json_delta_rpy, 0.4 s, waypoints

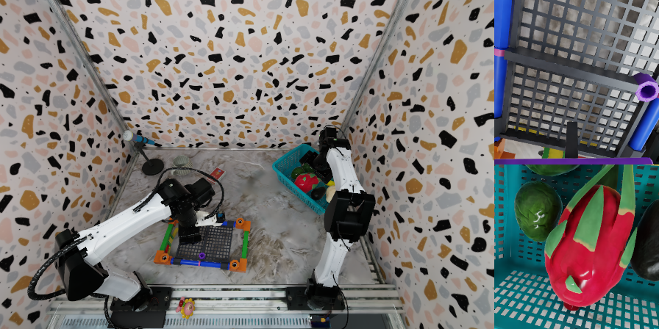R 448 -351 174, 31 3 -95, -66 -71 -24, 99. L 183 123 177, 2 -1 -100, -98 -18 -2, 84. Camera -114 -55 889, 64 -1 -76, 0 -100 1

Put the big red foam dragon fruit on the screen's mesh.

{"right": {"position": {"x": 1.5, "y": 8.3, "z": -29.8}, "rotation": {"roll": 7.2, "pitch": 9.8, "yaw": -17.4}}, "left": {"position": {"x": -61.7, "y": -21.1, "z": -28.7}, "rotation": {"roll": -0.3, "pitch": 1.1, "yaw": -16.1}, "grip": 0.69}}
